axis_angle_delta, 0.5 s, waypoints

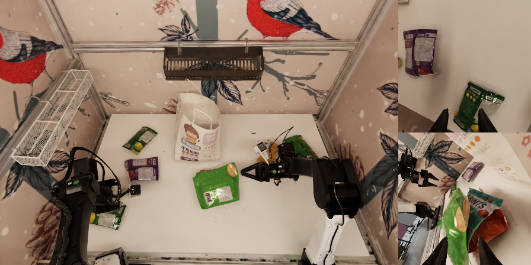R 346 -129 101, 1 99 -14, 63 -12 -77, 37. L 218 330 140, 34 -16 -93, -93 -18 -31, 35. Camera -120 22 909, 64 3 -77, 2 -100 -2

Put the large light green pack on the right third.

right position: 1.2 3.4 0.4; rotation: 0.13 0.99 -0.06 4.7; gripper: 3.8
left position: 6.7 -10.8 -2.4; rotation: -0.32 -0.64 -0.70 47.9; gripper: 3.4
